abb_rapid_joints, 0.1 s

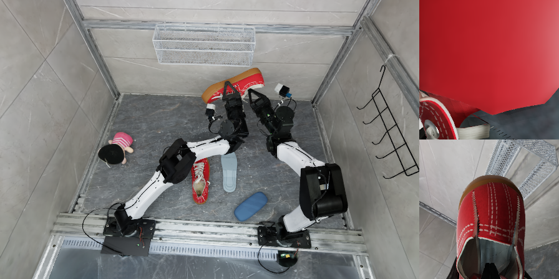R joints 12 89 52 49 -19 66, 455 -149 339, 83 52 19, 39 -31 -87, 0. L joints -51 147 118 77 -60 -63, 483 -65 325, 88 28 38, -43 18 88, 86. Camera -174 -27 938, 56 3 -83, 6 -100 0
T_ROB_R: MoveAbsJ [12.3,89.3,52.2,48.7,-19.4,65.8], vmax, fine, tool0;
T_ROB_R: g_MoveTo 0.0;
T_ROB_L: MoveAbsJ [-51.3,146.9,118.3,77.3,-59.9,-62.6], vmax, fine, tool0;
T_ROB_L: g_MoveTo 85.5;

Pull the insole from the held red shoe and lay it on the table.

T_ROB_R: MoveAbsJ [12.4,89.4,52.6,49.1,-19.7,66.1], vmax, fine, tool0;
T_ROB_L: MoveAbsJ [-51.3,147.0,117.9,77.0,-59.7,-62.6], vmax, fine, tool0;
T_ROB_L: g_MoveTo 45.0;
